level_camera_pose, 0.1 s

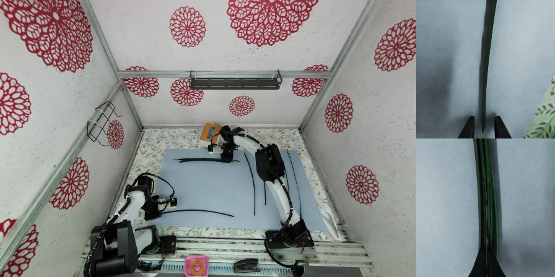R 74 877 594, -25 97 1, 14 2 99, 0. L -261 879 281, 15 99 2, 21 -2 -98, 22. Camera 901, -2 75 66, 100 2 0
R519719398475597501514502599000 L435720320515599502521498402022

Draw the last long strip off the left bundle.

L435716321515599506520503402022
